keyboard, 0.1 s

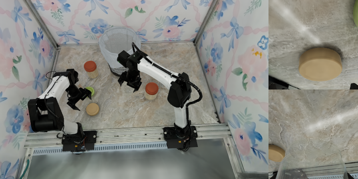R -30 780 423, -22 96 -15, 91 15 -40, 78. L -302 864 355, 21 96 -17, 61 1 79, 92. Camera 938, 1 88 47, 100 -1 0

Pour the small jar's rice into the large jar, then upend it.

R> a11 f8 s4 k2 e2 x11
